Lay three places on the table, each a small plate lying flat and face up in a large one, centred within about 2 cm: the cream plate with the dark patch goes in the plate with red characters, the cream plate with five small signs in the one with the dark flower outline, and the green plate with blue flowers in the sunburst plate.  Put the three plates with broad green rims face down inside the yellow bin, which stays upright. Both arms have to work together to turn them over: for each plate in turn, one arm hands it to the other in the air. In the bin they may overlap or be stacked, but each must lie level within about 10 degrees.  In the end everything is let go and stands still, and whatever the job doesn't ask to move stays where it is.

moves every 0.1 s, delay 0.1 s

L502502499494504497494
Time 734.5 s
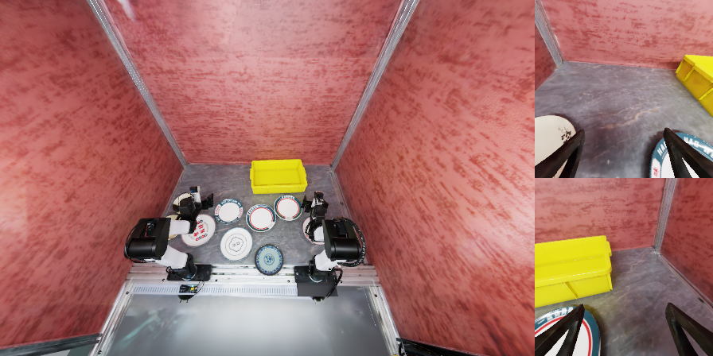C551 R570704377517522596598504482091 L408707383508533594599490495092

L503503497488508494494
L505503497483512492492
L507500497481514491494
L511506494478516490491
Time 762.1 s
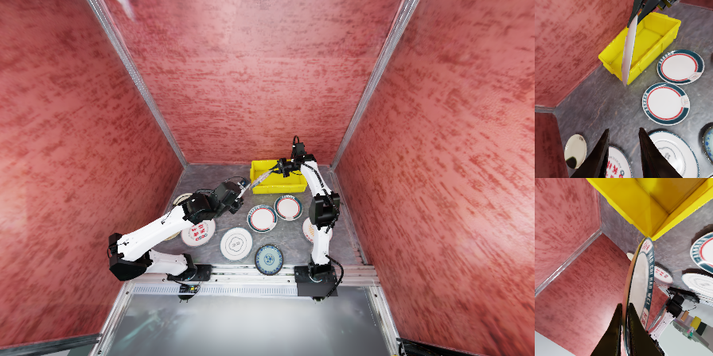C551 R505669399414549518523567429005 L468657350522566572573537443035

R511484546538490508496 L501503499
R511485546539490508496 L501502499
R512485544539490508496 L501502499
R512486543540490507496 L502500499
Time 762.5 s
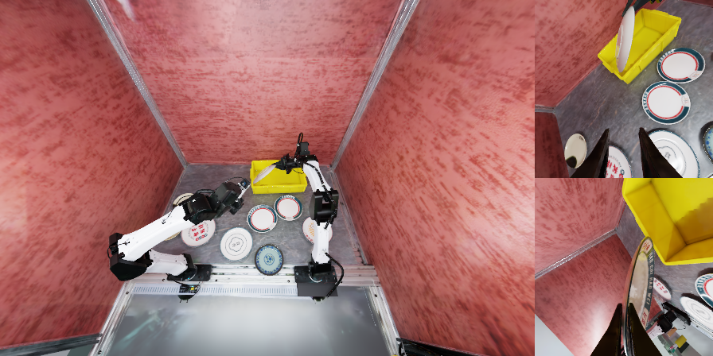C551 R510671412411538525523585452005 L468659350522567571573538442035

R513487543540490507496
R512491541539490507496
R511494537537491506496
R507492526530492504496
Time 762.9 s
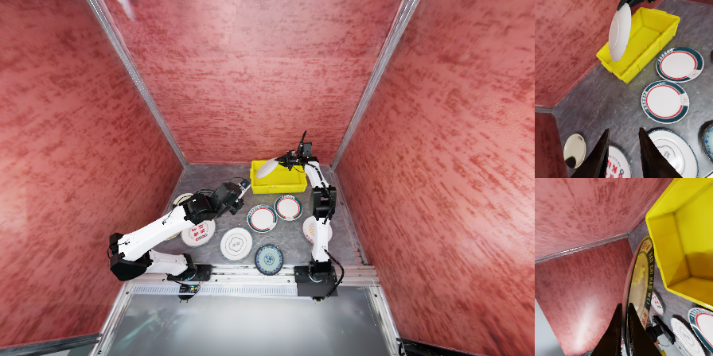C551 R514674424408527529520595476005 L468659350523567571572537442035

R503494518525493503496
R500493512521494503496
R499495509518495502496
R500501508515495502496
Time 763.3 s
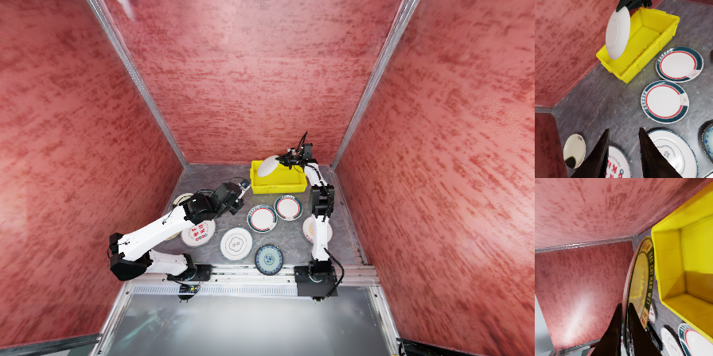C551 R514675428407522530519597489005 L468659350523567571572537442035

R500507507512496502496
R500511507510496501496
R500511507509497501496
R500509507509497501496
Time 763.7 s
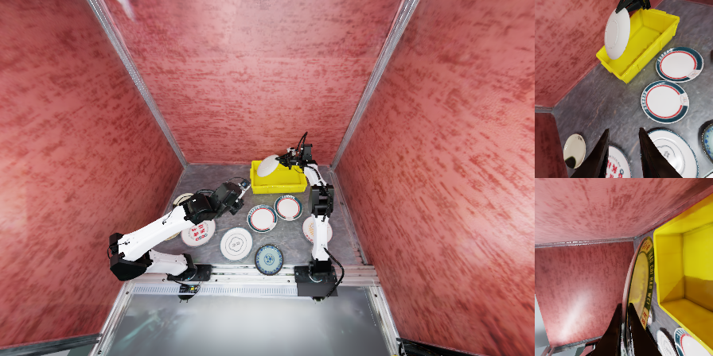C551 R514678429407521529519598491005 L468659350523567571572537442035

R500508507510497501496
R500505506510497501496
R500504505509497501496
R500502505508497501496
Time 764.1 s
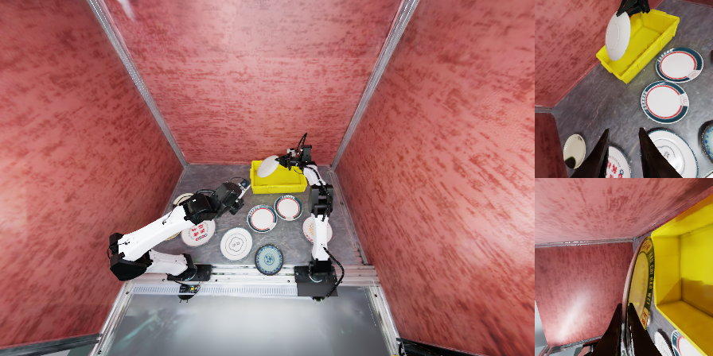C551 R514679429407520530519598492005 L468659350523567571572537442035

R501501505508497501496
R501501505508497501496
R501500504508497501496
R500498504508497501496
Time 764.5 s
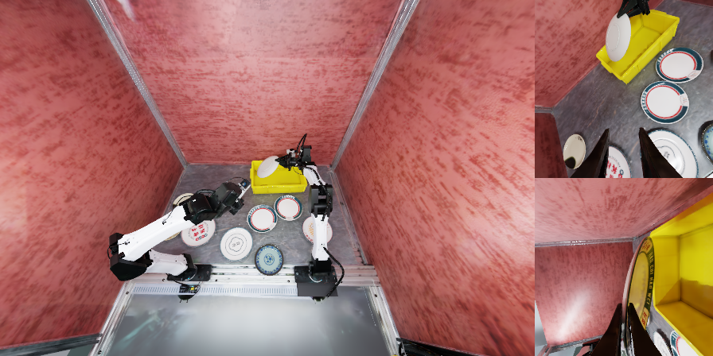C551 R514681429406520529518598493005 L468659350523567571572537442035

R500494503508498501496
R500491502507499500496
R501490501505500500496
R501493501
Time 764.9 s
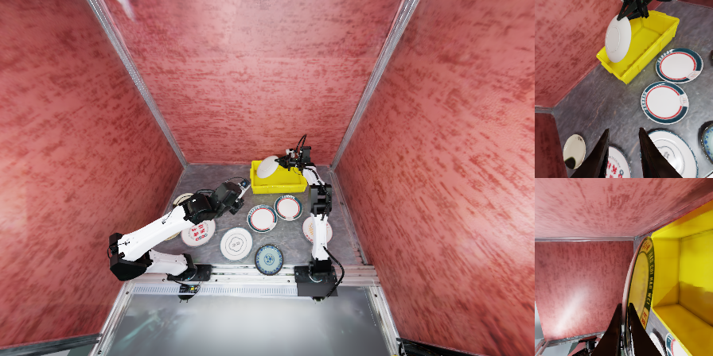C551 R513681430405517528518598499005 L469658350523567571572537442035

R501495501
R501496500
R501498500
hold
